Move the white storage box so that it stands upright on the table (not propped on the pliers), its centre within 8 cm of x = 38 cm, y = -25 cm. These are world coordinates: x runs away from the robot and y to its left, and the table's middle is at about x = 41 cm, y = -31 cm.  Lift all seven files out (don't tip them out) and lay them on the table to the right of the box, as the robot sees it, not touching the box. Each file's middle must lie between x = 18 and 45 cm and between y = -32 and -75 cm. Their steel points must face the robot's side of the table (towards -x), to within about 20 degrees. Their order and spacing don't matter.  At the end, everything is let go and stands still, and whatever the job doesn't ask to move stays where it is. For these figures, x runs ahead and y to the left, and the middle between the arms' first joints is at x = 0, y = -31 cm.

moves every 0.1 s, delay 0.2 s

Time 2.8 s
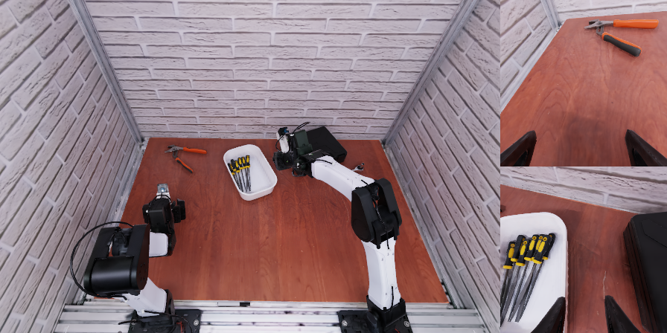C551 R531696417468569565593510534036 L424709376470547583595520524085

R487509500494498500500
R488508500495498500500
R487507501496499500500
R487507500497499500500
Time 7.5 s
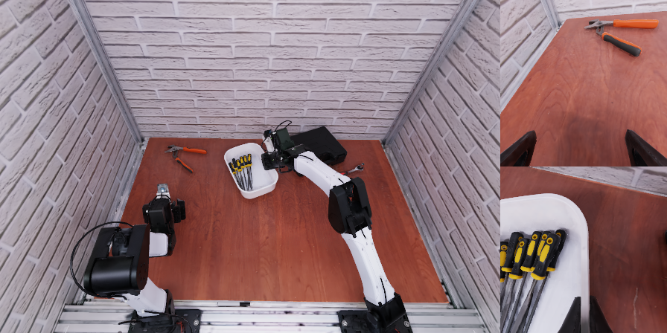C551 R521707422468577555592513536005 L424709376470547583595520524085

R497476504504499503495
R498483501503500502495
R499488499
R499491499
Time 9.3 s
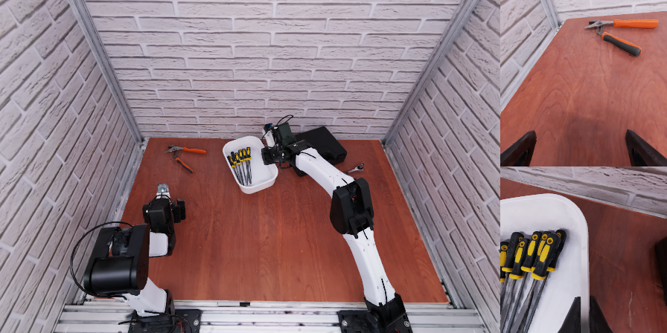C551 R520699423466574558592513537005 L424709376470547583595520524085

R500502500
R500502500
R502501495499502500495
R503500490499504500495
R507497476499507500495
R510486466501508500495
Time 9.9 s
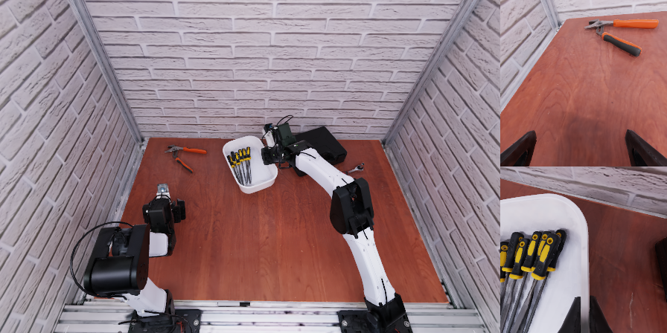C551 R520701423466574558592514537005 L424709376470547583595520524085

R508474475504507501495
R507466479508507502495
R509468480509508503495
R516479469506509501495
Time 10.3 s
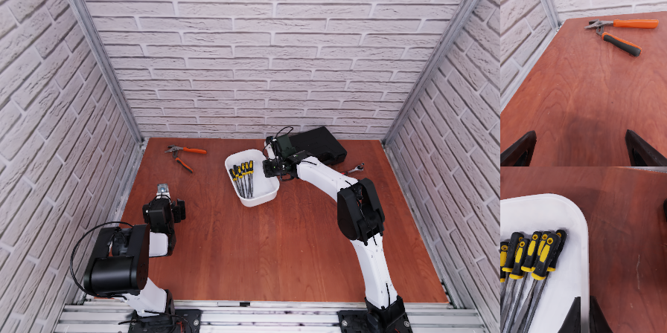C551 R522704411470578555594514532005 L424709376470547583595520524085

R513486478504507500495
R511489479504507500495
R512490477505507500495
R516493467504508500495
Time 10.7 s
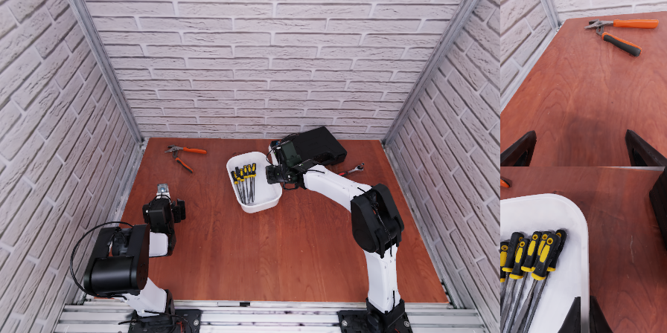C551 R524700400471576558595515528005 L424709376470547583595520524085

R513490476504507500495
R511488478505507500495
R512490477506508501495
R516495468505509500495
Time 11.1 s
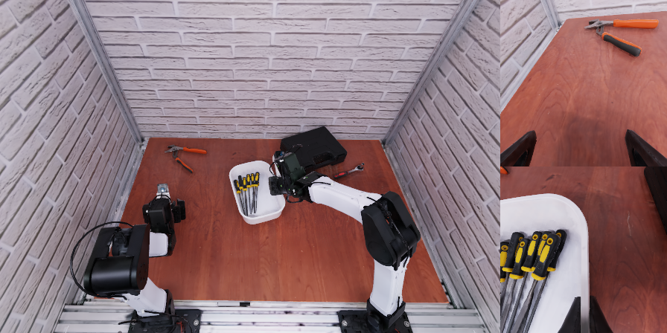C551 R527701389473576559596515524005 L424709376470547583595520524085

R513495477504507499495
R511499481504508499495
R512503485504509500495
R515509481504509499495
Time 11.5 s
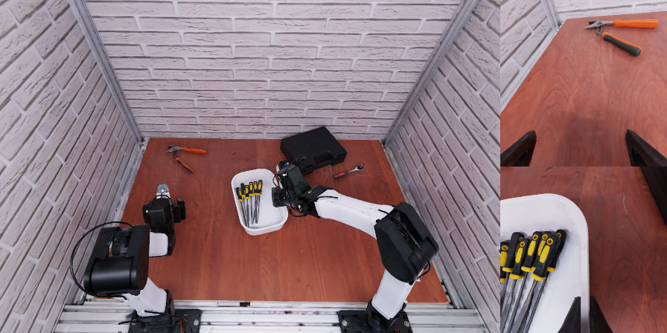C551 R529701378475576561597515521005 L424709376470547583595520524085

R514508484503508498495
R510507494504506499495
R508504502505506499495
R507504505505505500495
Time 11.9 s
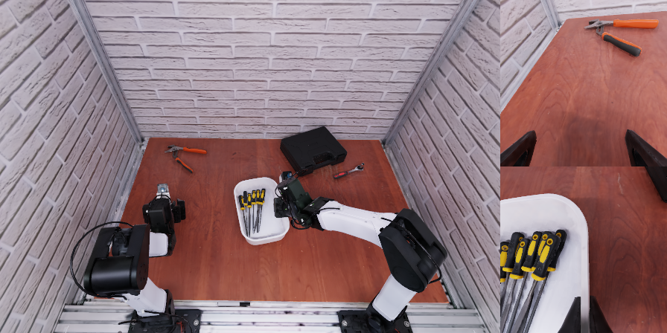C551 R531705370478576561597515517005 L424709376470547583595520524085

R506504505505504499495
R506506504504504499495
R506506504503503498495
R506507504503503497495
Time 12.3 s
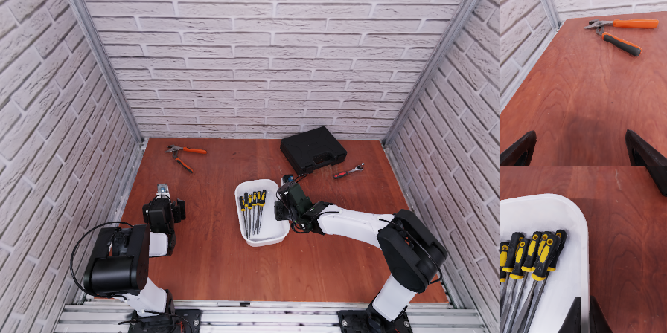C551 R531707370478575563597516516005 L424709376470547583595520524085

R506509505503503497495
R506511504502503497495
R506511504501503496495
R506511504501503496495
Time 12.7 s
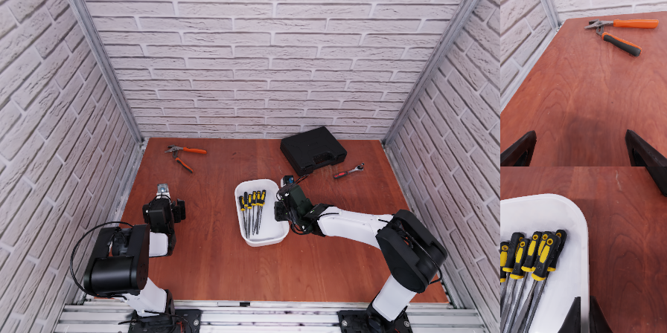C551 R531708370477573564597517516005 L424709376470547583595520524085

R507510504501503496495
R507510503501503496495
R507510503501503496495
R507510503500503495495
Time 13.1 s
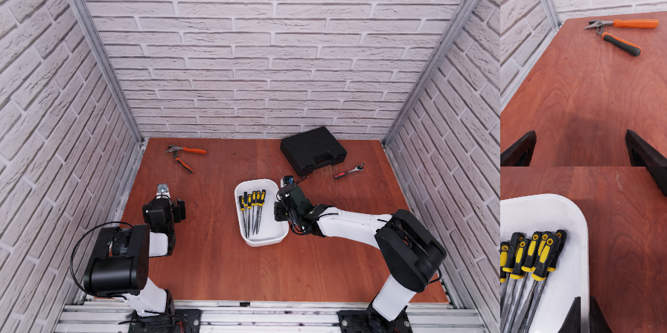C551 R531708370477573565597517516005 L424709376470547583595520524085

R507509502500503496495
R505505501500502497495
R503501501
hold
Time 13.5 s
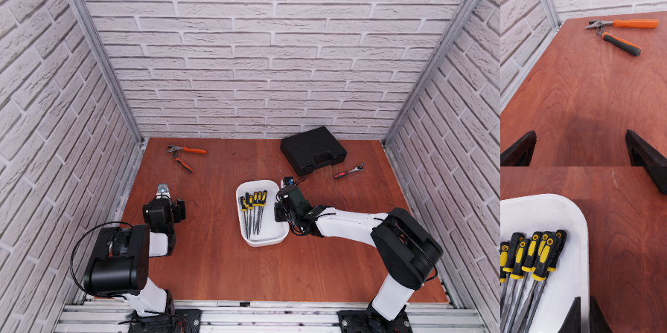C551 R532710371480573565598515514005 L424709376470547583595520524085

hold
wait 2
R501500500500500499521
R501500500500500499521
R501501499500500499516
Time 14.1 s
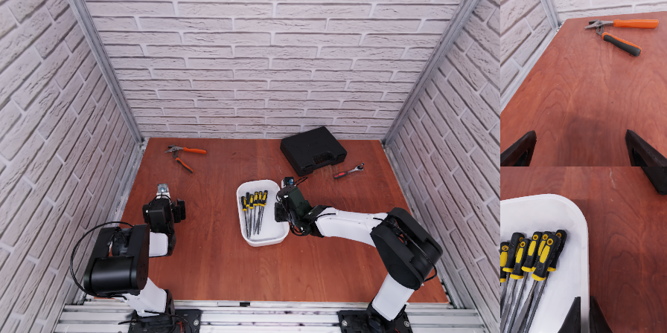C551 R533710371481573566598514513007 L424709376470547583595520524085

R502504496
R502505495497499498500
R502505495497499498500
R503497495497499498500
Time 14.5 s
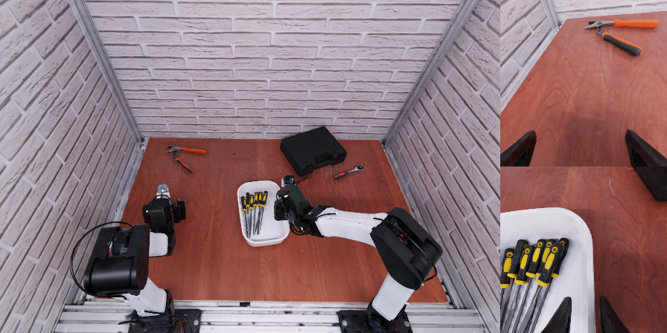C551 R532709372480571568598515513025 L424709376470547583595520524085

R503487495497499498500
R501471496491503498500
R498455497486507498500
R485459497480510498500
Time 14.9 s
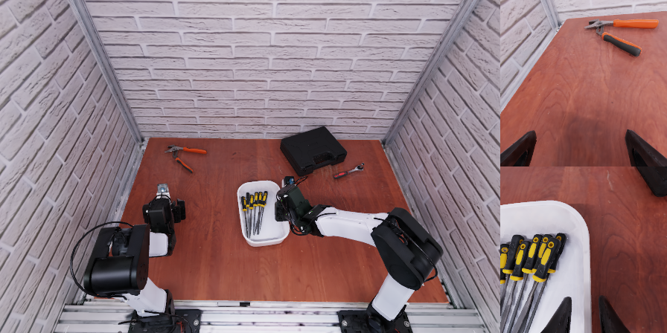C551 R533709371482574565598513512025 L424709376470547583595520524085

R479478490476511496500
R487508482476508493500
R493531477474508490500
R498533478475508489500
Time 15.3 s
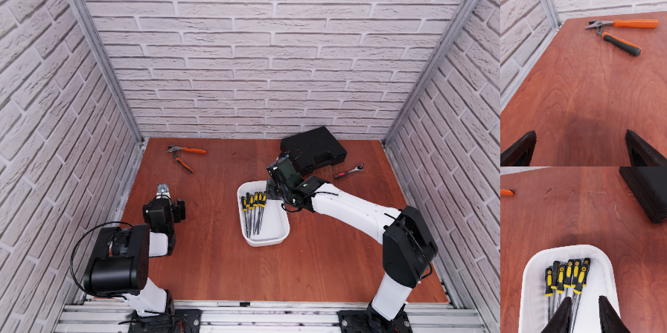C551 R523688377483577561598519503025 L424709376470547583595520524085

R491520486479507493500
R489513488483506495500
R495512487485505496500
R502514486481507495500
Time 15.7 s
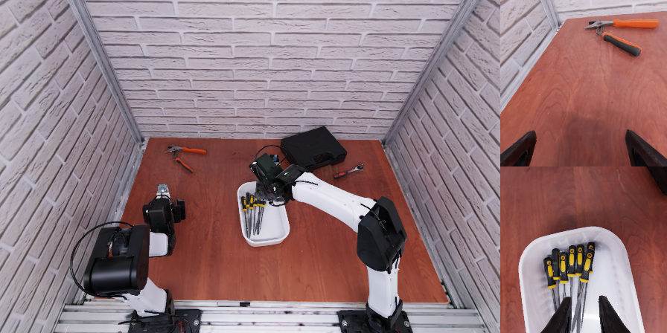C551 R518694375491588547599513494025 L424709376470547583595520524085

R506515486476509494500
R504515487480508494500
R505516485484505494500
R508516483487503494500
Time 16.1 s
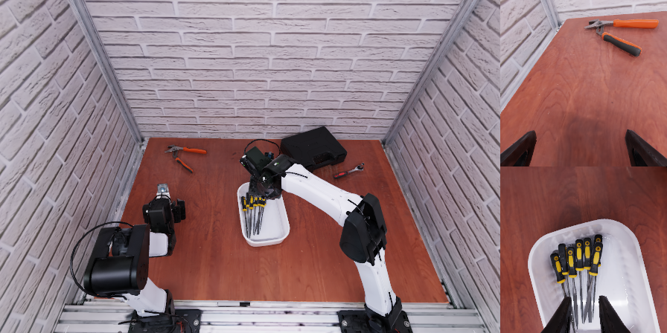C551 R514693375494592538598512487025 L424709376470547583595520524085

R504513488490502495500
R500511492493501497500
R499512493494501497500
R500512492494501497500
